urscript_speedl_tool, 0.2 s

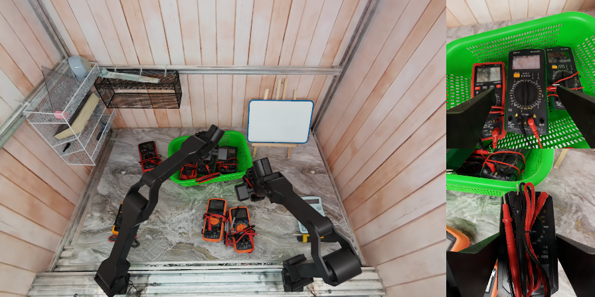R 128 806 445, -16 85 50, 95 0 30, 60. L -74 768 589, -2 82 58, 100 6 -5, 86. Camera 907, 0 78 63, 100 0 0

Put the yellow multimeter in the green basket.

speedl(in_tool([0.041, -0.001, -0.039, 0.00, 0.00, 0.00]), a=5) # right
rq_move(196) # right
speedl(in_tool([-0.031, -0.048, -0.018, 0.00, 0.00, 0.00]), a=5) # left
rq_move(0) # left
